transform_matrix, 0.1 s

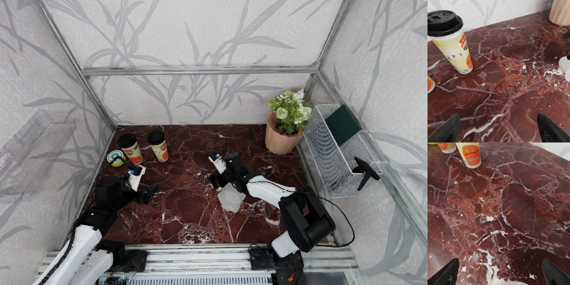R 338 -79 112, 55 52 -65, 69 -72 1, 94. L 261 207 171, 76 -43 -48, -49 -87 0, 86. Camera -124 -66 894, 63 0 -77, -2 -100 -1
right matrix: 0.470 0.690 0.551 0.338 0.455 -0.724 0.519 -0.079 0.757 0.007 -0.654 0.112; gripper: 0.094
left matrix: 0.420 -0.495 0.760 0.261 -0.239 -0.869 -0.433 0.207 0.875 0.000 -0.484 0.171; gripper: 0.086

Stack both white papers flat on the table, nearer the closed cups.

right matrix: 0.503 0.723 0.473 0.312 0.532 -0.691 0.490 -0.109 0.681 0.004 -0.732 0.103
left matrix: 0.420 -0.493 0.762 0.261 -0.239 -0.870 -0.432 0.207 0.876 -0.001 -0.483 0.171
